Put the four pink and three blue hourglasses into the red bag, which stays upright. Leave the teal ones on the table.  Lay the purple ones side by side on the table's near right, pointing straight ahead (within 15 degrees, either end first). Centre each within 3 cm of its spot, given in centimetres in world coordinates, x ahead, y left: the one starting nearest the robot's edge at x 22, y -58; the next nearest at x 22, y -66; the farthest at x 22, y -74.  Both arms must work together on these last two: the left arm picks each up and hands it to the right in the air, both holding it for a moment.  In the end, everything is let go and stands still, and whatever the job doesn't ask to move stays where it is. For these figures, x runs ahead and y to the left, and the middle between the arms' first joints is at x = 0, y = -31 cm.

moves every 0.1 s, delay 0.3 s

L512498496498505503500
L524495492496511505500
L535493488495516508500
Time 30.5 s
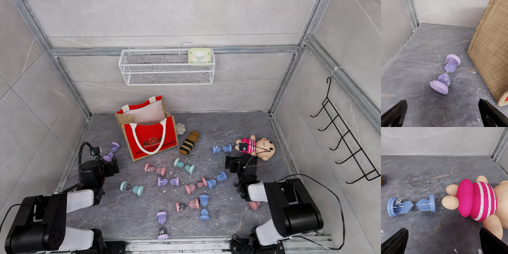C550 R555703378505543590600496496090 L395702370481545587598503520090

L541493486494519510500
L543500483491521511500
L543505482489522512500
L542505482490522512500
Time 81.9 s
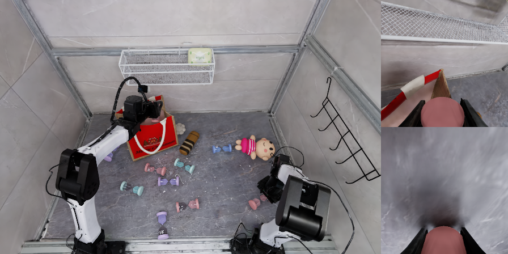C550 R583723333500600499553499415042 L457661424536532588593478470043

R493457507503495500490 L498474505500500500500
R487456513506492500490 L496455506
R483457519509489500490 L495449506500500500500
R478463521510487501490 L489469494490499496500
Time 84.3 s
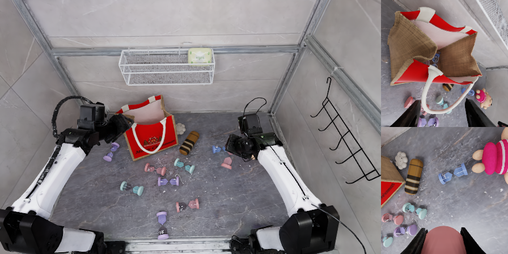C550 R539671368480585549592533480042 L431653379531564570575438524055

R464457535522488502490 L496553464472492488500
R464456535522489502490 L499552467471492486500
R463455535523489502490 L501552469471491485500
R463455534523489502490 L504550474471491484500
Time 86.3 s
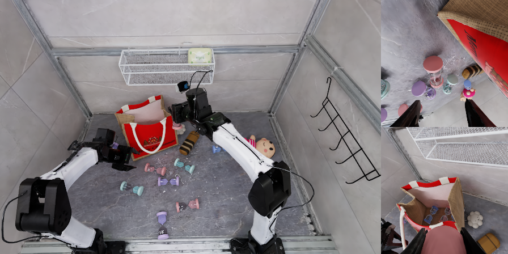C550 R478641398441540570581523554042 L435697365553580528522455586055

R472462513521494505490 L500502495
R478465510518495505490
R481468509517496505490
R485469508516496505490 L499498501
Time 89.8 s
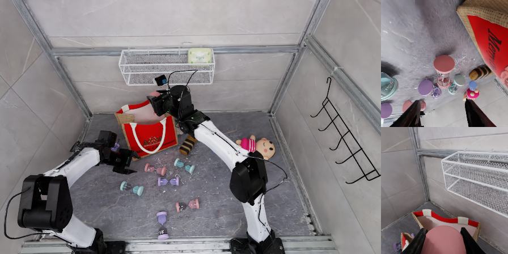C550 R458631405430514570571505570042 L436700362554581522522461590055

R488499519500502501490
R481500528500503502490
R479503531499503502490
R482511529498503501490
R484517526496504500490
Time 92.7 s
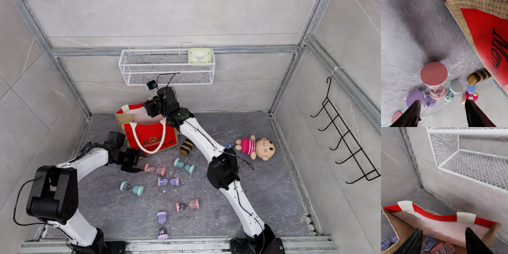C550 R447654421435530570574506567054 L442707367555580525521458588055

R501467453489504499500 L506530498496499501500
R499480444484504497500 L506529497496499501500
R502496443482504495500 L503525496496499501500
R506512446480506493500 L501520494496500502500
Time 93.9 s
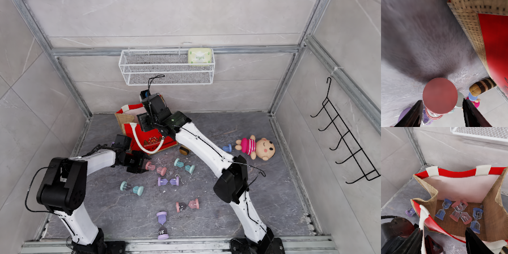C550 R449652390448558563582514555056 L445716370554580525520459589045

R516516450487506493500 L494493491498500501460
R516516451487506494500 L488480487
R516516452487506494500 L483467482
R516517452488506494500 L480454481
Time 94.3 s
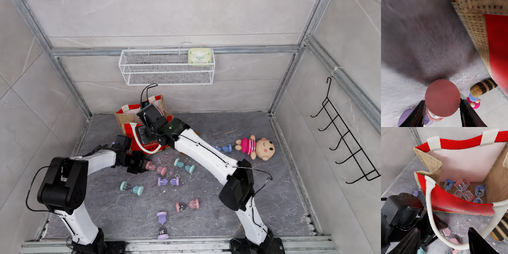C550 R452658377455568557585514550061 L445716370555580525520459589041

R514510464491505495500 L484458489
R514510466492505496500 L485454492505503501490
R514510467492505496500 L485451494508505502490
R515510466492505496500 L484448496510505503490
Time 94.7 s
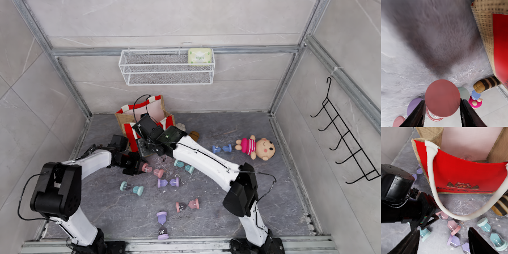C550 R454664365461577551588514545061 L442711364553582521520464591041

R513511461491505495500 L483442498515508506490
R514514457489505495500 L483441498517511509490
R514511465491504495500 L487454499514510508490
R515513463491504495500 L487454500515511509490
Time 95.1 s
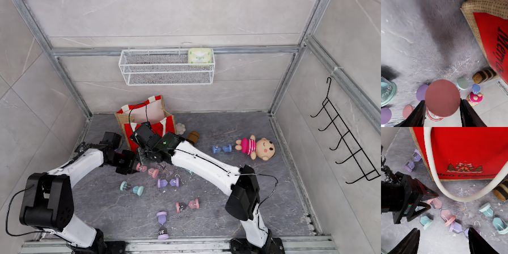C550 R456669357466582546590514542061 L438702361551583522525461589041

R516514461490505495500 L487454501516512511490
R517518454488505493500 L488446504519513513490
R516519450487505493500 L489439507522514513490
R517520449487505493500 L491438510523515514490
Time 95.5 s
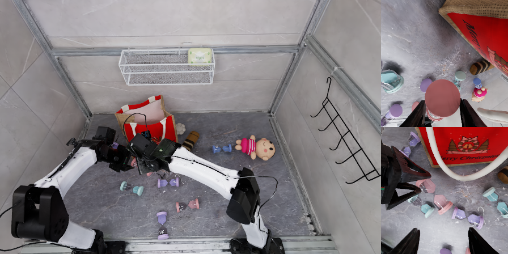C550 R457674348470587541592514538061 L435691360546585526538455581041

R519521449486506492500 L494440511523516514490
R520520450486506492500 L498441513523516514490
R520518452486506492500 L500440515523515514490
R520513463489505493500 L500451512519511510490
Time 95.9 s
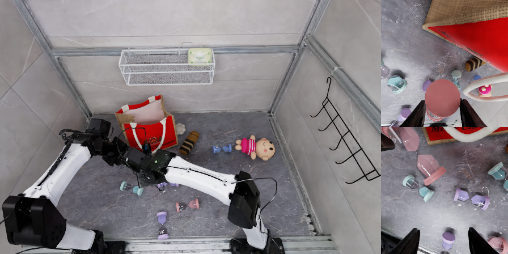C550 R458681336477592532593511534061 L431679363538586534553449568041

R520512464490505493500 L501452515518510510490
R521513462490505493500 L502453517518510510490
R520512464491504493500 L503455517517509509490
R520512462490504492500 L504452521519509508490
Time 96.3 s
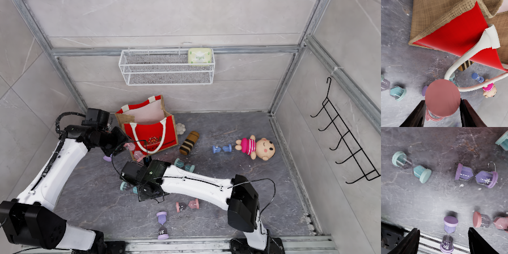C550 R460686326483596524595509530061 L432667367534584543567446552041

R520511462490504492500 L505452522519509509490
R521511465491504492500 L505454522518508508490
R523515461490505491500 L507452524520508509490
R523517458489505490500 L508450525521508509490
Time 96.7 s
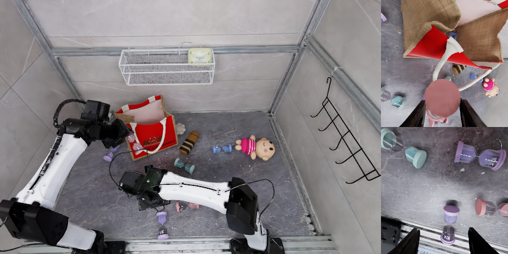C550 R462691318488598518596507526061 L433658372531581550575447539041

R522513465490505491500 L506455521518506507490
R521514463489505491500 L506454523519507508490
R521517462489505490500 L506453525521507509490
R521515468491504491500 L505458521518506507490
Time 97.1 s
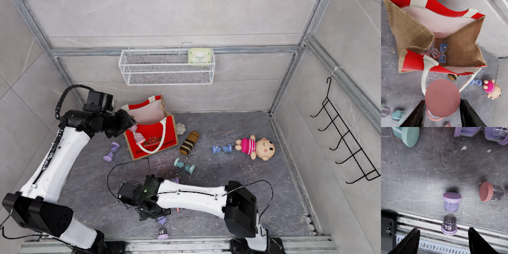C550 R464696308492599510597505523061 L437649380528576558583451525041

R519510476493503492500 L506460522518506507490
R518507486495502493500 L505461523518505507490
R517505490497502493500 L506460524519506507490
R517505491497502493500 L504462519518505505490
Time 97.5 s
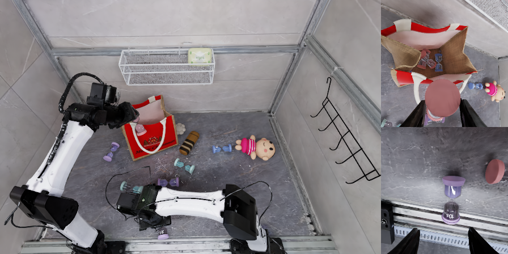C550 R465699300495600503598504520061 L439643386526573564589456515041

R517505492498501493500 L503464517517504505490
R515503492498501494500 L502465517516504504490
R511501494499500495500 L504465518516504504490
R506499496 L503467517515503503490
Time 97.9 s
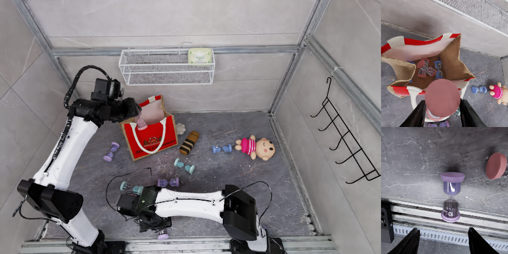C550 R466700299496600501598503518061 L441641391524570567592462507041

R503498498 L503467515514503503490
L503466514514503502490
L502465514515503502490
R498498501 L502467511514502502490
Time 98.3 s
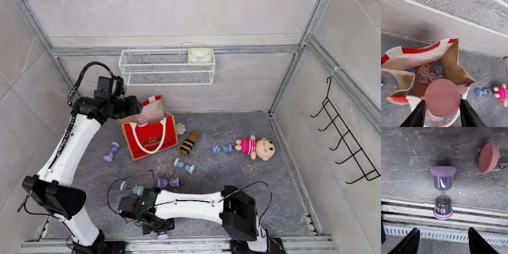C550 R469701297502600500598498518062 L442640395522569569594467503041

R498498501 L501467509513502501490
R498498501 L501467507512501499490
R498498501 L500467506512501499490
R498499501 L500468506512501498490
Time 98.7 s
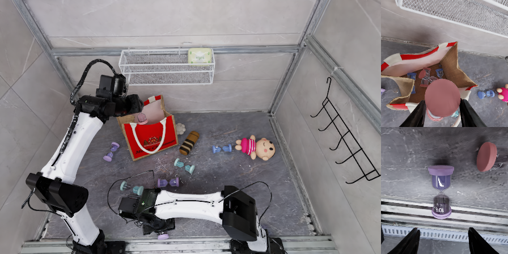C550 R470701297502600500598498518062 L442640398522568571595470500041

R498499501 L500468506511501498490
R498499501 L500471504510500498490
R498499501 L499478502508500498490
R498499501 L499489500504500499490
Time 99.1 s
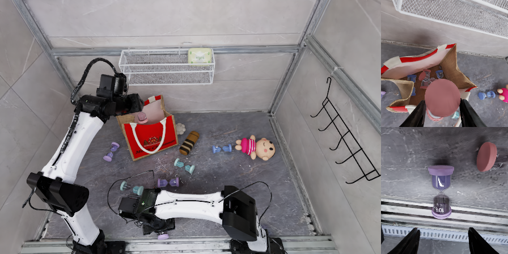C550 R470701297502600500598498518062 L443638398522566572596471498041

R498499501 L498495498
R498499501 L498497496
L498497496
L498498496
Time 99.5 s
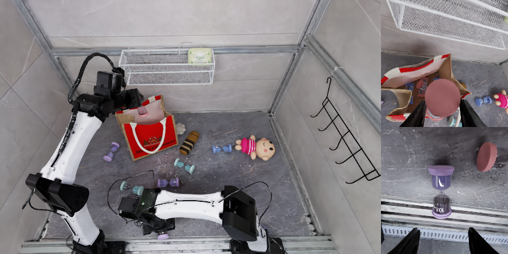C550 R470701297502600500598498518062 L443633400523560577595470495041

L498499497
L499502498
L500505500
L501505500
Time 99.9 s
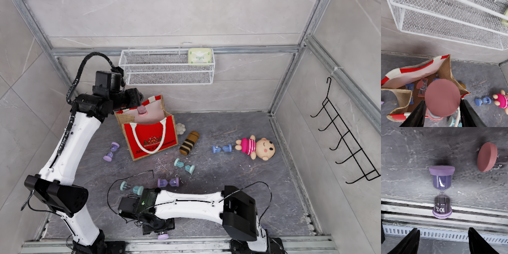C550 R469701297502600500598498518062 L443631400523559578595470495041

L501504500
L501502500
L500502500
L500502500
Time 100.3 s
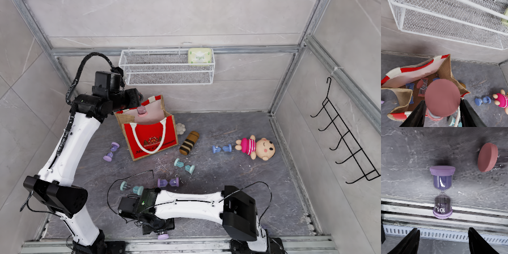C550 R469701297502600500598498518062 L443631399523559577595470495041

L500502500
L500502500
L500502500
R500512499 L503502512
R499525497 L506501524499501499490
R500537496 L508506535498502498490
R501543496 L509517540496503498490
R499542497 L507533533492502499490
R499542498 L507540527491502499490
